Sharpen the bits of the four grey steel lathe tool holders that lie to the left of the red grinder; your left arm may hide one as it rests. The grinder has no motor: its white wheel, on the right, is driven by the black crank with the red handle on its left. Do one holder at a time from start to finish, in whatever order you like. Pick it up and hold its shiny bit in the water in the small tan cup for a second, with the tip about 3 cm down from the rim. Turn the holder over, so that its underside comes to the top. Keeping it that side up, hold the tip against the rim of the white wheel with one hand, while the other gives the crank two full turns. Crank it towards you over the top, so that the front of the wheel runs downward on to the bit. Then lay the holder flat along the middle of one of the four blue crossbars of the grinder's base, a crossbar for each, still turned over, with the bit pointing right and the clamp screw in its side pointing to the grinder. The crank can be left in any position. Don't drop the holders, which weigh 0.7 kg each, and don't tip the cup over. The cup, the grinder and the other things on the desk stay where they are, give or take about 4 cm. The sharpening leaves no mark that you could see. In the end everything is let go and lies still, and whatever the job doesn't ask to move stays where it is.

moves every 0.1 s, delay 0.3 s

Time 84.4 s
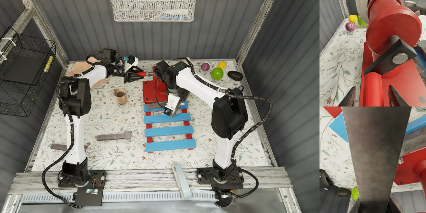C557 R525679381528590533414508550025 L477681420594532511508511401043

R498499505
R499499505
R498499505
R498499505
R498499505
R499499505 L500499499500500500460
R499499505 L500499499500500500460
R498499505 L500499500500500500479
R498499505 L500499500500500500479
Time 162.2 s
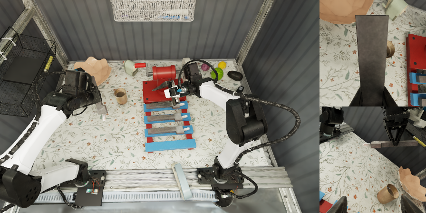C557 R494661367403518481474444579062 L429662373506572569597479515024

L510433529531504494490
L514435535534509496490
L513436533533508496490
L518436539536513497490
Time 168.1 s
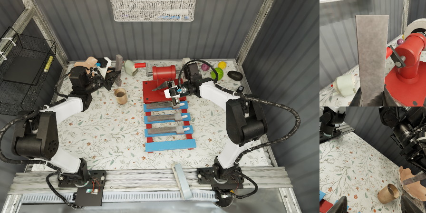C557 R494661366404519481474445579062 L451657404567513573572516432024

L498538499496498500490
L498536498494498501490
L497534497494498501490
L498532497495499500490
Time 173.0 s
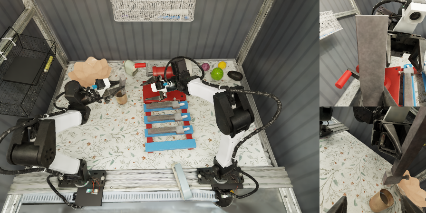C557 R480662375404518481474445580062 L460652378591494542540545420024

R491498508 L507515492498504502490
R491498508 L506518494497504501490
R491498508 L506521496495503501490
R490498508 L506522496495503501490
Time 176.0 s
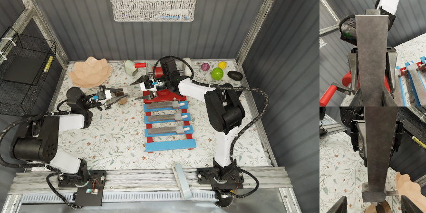C557 R469662376404518480473445579062 L463655369596493526526556421024

R490498499
R492498501501500501500
R492498502
R491499501
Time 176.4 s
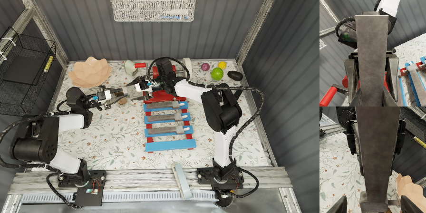C557 R464662374404518480473446580062 L463654369596492526525557422024

R491499499
R494498499
R496498501
R499497502
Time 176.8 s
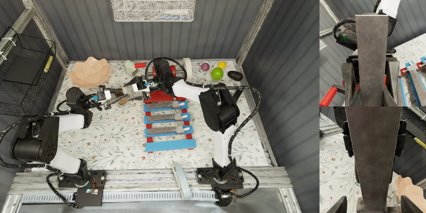C557 R462662375404518479473446579062 L463654369596492526525557422024

R499498503
R500498502501501501460
R500498502501501501460
R500499501500501500460
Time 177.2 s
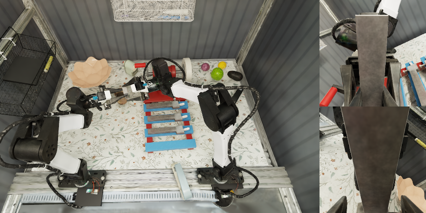C557 R460662374404518479473446579062 L463654369596492526525557422024

R500499501500500500475
R500499501500500500476
R500499501500500500476
hold
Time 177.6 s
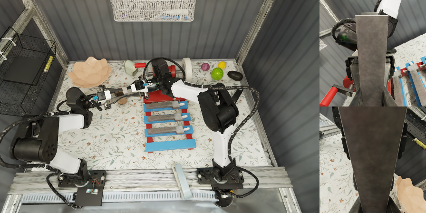C557 R460662374404518479473445579025 L463654369596492526526557422024

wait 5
L500501500499500500540
L500501500499500500540
L500502500498500500534
R501486497504498504490 L501509502493501500500
R501475495507497507490 L501512503491501501500
R501473494507496508490 L501513503491501501500
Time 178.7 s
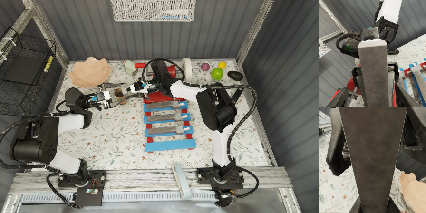C557 R460667375404522481472451583025 L463651369596490526526562426063

R501474494507496507490 L501512503491501501500
R502476494506496506490 L501511502493501501500
R502479494504497505490 L500509501494501500500
R501484495504498504490 L500506500497501500500
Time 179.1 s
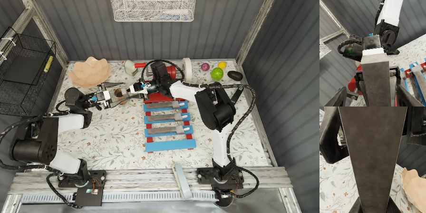C557 R460668376404522482473451583025 L463652369596490526526561425066

R502492497503499502490 L498503498
R504501499 L495501496
R509509499501501492490 L489500494
R514512499503501486490 L483500492500501500500
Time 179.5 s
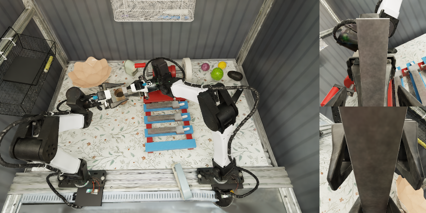C557 R460662374404518480473445579025 L463654370596492526526557422066

R522514498505502479490 L483500491498500501500
R528513500508503475490 L487501490496501503500
R536515499510504471490 L493501490494503504500
R542521495509503468490 L496501493493503505500
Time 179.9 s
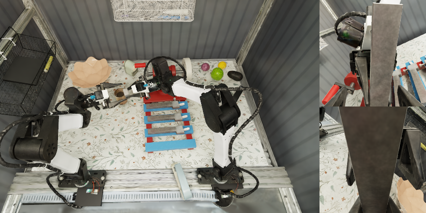C557 R462661372405522478469443576025 L460654370596492526526556421066

R546527492507502466490 L498503503491503505500
R548530489506502464490 L499503510491502506500
R550530488505501464490 L500504520490502506491
R551527487505501464490 L501506526490502506491
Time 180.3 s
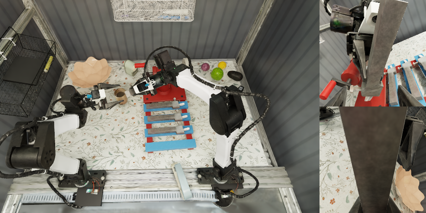C557 R470658373411542485460439568025 L458654368597497525523552417066

R552525488506501465490 L502510532489502506495
R553524490506501465490 L503514533487502506500
R554525492506501465490 L503514533487502506500
R554525494506501464490 L503512532488502506500
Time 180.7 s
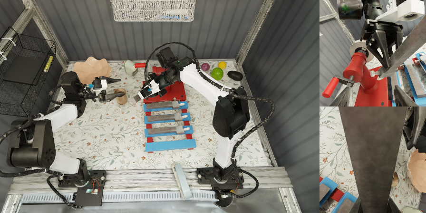C557 R480662371425566492445445562025 L459652376597504524519547414057

R555527497506501464490 L504511531488502506500
R556528498506501463490 L505512530488502506500
R557528500506501463490 L505511530488502506500
R558528500506501462490 L505511530488502506500
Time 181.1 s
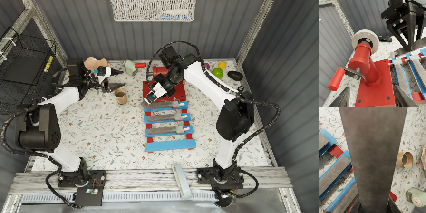C557 R492664371444583502433453557025 L459653390597512522516537409057

R560528500506501461490 L504511529488502506500
R560528499505501461490 L504511527488503505500
R551527494502500467490 L503510515490503504500
R548528492500500467490 L503509511490502503500
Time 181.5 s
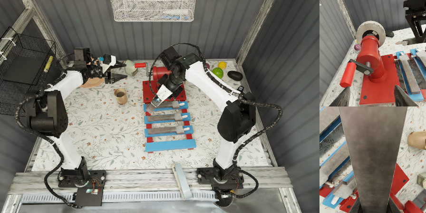C557 R502668374465593514424464554025 L461655402596520519513529405057

R546526491500500468490 L503508508491502503500
R544524491500500469490 L503505512493502503500
R543522491499500471490 L503506510494503502500
R541520493500500471490 L502507506493502502500
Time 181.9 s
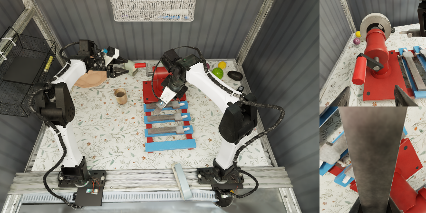C557 R510670376483596522419473553025 L461656411595526517511521403057

R539519493500500470490 L502507503494502502500
R538519492500500470490 L502505502494502501500
R539518492500500470490 L503504503495502501500
R538518492499501472490 L503504501496502500500
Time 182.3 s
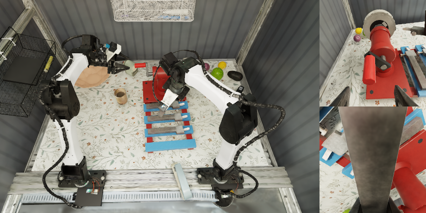C557 R515672376494596527417480552025 L462657416595529515510516402057

R539516493499501471490 L502505499497502500500
R538515494500501471490 L502504498497502500500
R536514493499501473490 L502503499
R535515492498501475490 L502502498
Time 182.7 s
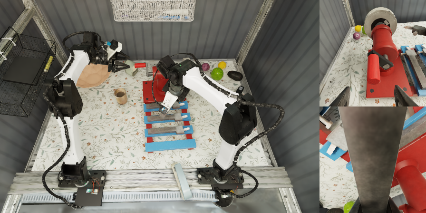C557 R516674376501595530415485551025 L462657418594531513510513401057

R534514492497502476490 L502503497
R533514492496502477490 L502503498
R532513492496502478490 L502503498
R532513491496501478490 L502502499
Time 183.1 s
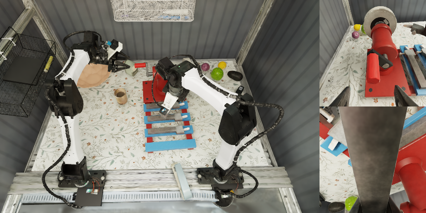C557 R518674377507594533415488551025 L462657418594532512509511401057

R531513491496501479490 L502501499
R528512492496501481490
R524509495496501483490 L501498499
R519505497498501487490 L500498499
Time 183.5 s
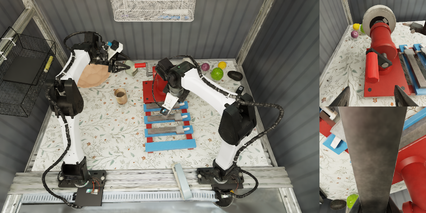C557 R519675376510594533414491551025 L462658418594533512508511401057

R514502498499501490490 L500498499
R510497499500500494490 L500498499
R507497499500500496490 L500498499
R504498500 L500498499
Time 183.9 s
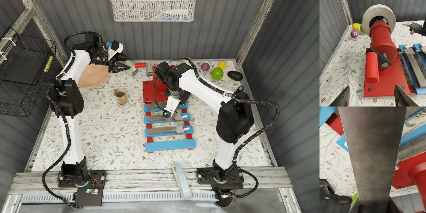C557 R523678375521593530414503552025 L462659418594533511508511401057

R501498500
R500498501
R499498501
R499498501
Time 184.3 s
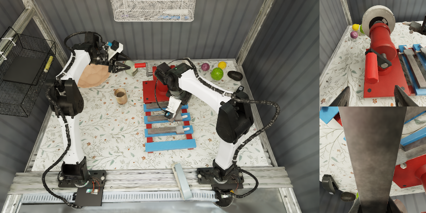C557 R525677374525592529415507552025 L462658417594532511508511401057

R499498503 L503501500
R498498504 L506502501
R498498508 L513505502
R499499512 L521508503
R499500514 L525510504500499500485
R500500514 L524507505501499501485
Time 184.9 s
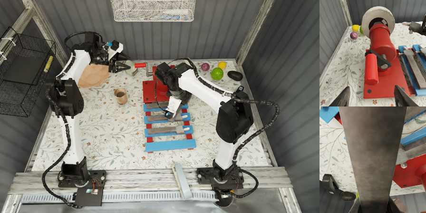C557 R525677375525592529415507552025 L463658417594531511507511401057

R501499513 L519503507502498501492
R501499510 L512500509503497502500
R500499509 L508504509502496502500
R500499509 L506506508501495503500
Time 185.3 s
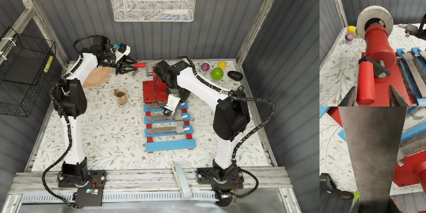C557 R525677378526592529415507552025 L472662417595530507504509400043

R500499511 L506508507501495503500
R500499511500500502490 L508506507501496503500
R501499508 L505503506502496503500
R500499508 L503501506503496503500
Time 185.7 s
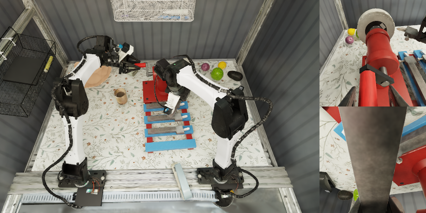C557 R524677380526592530415507552025 L475662418595529507505509401043

R499499509 L501502506502496503500
R498499508 L500502506502496503500
R498499508 L500501505502497503500
R498499507 L499501505502497503500
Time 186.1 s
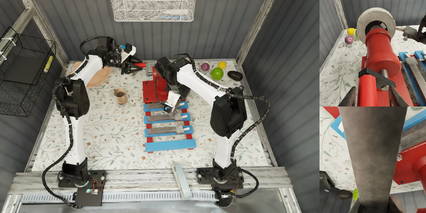C557 R525677382526592529415507552025 L477663418595529507505509401043

R498499507 L499501505502497503500
R498499507501499503490 L499502505502497503500
R498499507501499503490 L499501504502497502500
R498499507502500503490 L500500503502498501500
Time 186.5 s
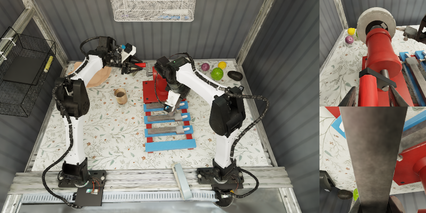C557 R525677382527592528415508552025 L477663418595530508505509401043

R497499507
R498499505 L500497500
R498499505 L500496499
R498499505 L500496498
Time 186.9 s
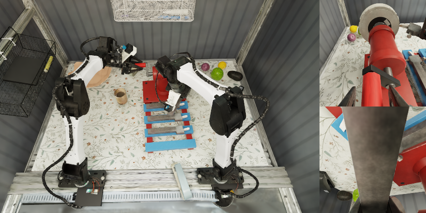C557 R525677382525593527415508552025 L477664419594531510507510401043

R498499504 L500495498
R498499504 L500494498
R498499504 L500493499
R498499504 L500493499
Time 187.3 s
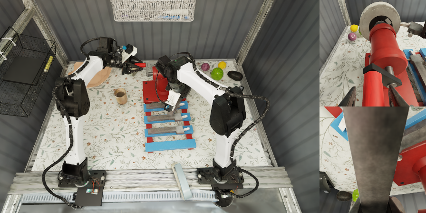C557 R525677383525593528415507552025 L477665420594532511508510401043

R498499503 L500494499
R498499503 L500495499
R498499503 L500497499
R498499503
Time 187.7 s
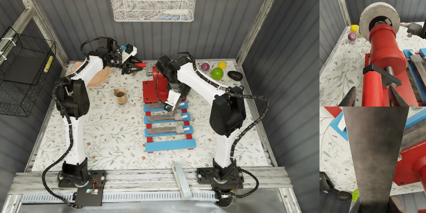C557 R525677383525593528415507552025 L477665419594532511508511401043

R498499503
R498499503
R498499503 L500500500500500500460
R499499502 L500500500500500500460
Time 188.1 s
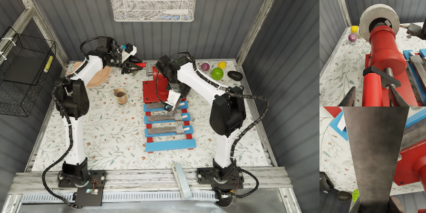C557 R525677383525593528415507552025 L477664419594531511508511401043

R499499502 L500500500500500500480
R499499502 L500500500500500500479
R499499502 L500500500500500500479
R499499502 L502492493499501499490
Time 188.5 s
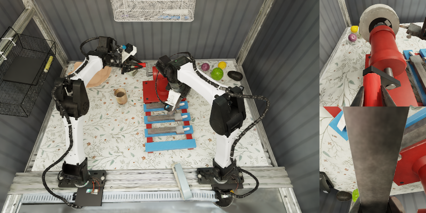C557 R525677383525593528415507552025 L477664419594531511508511401022

R499499502 L504484487
R499499502 L505482472498502499490
R499499502 L507480459497503499490
R499499502 L507483463497503499490
R499499502 L506497465498502499490
R499499502 L505506465500501499490
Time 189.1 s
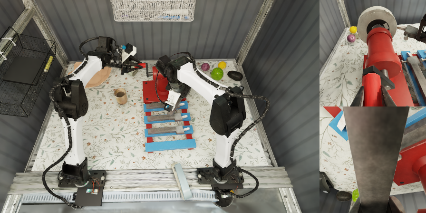C557 R525677383525593528415507552025 L477662416594532511508510401022

R499499502 L504506468
R499499502 L503514475499501500490
R499499502 L501520479498500499490
R499499502 L501522479495500499490
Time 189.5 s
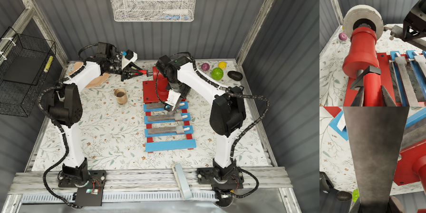C557 R525677383525593528415507552025 L478664405594534510508508401022

R499499502 L500530483493499500490
R499499502 L498536487491499500490
R499499502 L498541488489499500490
R499499502 L497544498489498500490
